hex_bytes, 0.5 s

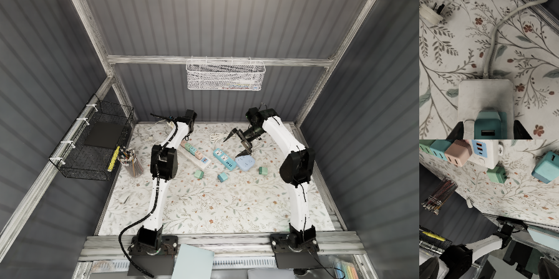R 116 676 495, -75 62 -24, 61 49 -62, 94. L -185 801 672, -45 81 39, 65 0 76, 47. Camera 887, 1 78 63, 100 -1 0

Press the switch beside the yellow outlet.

80080080080080080000067471C6456F457378F7F7
